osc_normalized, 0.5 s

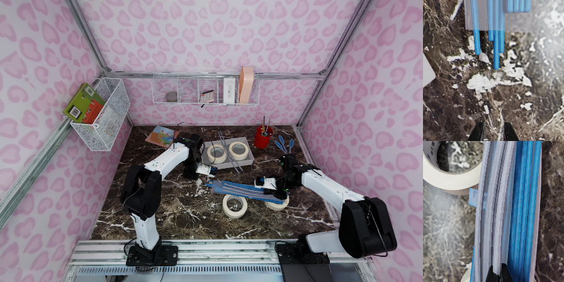R 238 -191 81, 6 46 -89, 100 -9 2, 2. L 312 138 99, -3 -14 -99, -98 19 0, 18. Camera -104 70 871, 64 -1 -77, -1 -100 0

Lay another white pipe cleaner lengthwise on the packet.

[-0.003, 0.001, -0.001, 0.001, 0.003, -0.004, 1.00, 0.000, 0.000, 0.000, 0.000, 0.000, 0.000, 0.60]
